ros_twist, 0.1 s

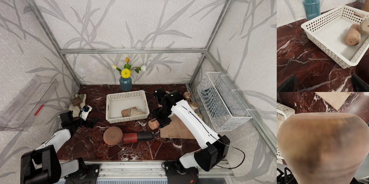R 209 -158 228, -4 25 -97, -88 -47 -9, 59. L 329 274 127, 69 -55 -48, -62 -78 1, 95. Camera -91 -45 878, 64 -1 -76, -4 -100 -1

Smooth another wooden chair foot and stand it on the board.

right_twist: {linear: {x: -0.010, y: -0.071, z: -0.028}, angular: {x: -0.29, y: -0.14, z: -0.04}}
right_gripper: {position: 0.019}
left_twist: {linear: {x: 0.000, y: 0.000, z: 0.000}, angular: {x: 0.00, y: 0.00, z: 0.00}}
left_gripper: {position: 0.094}
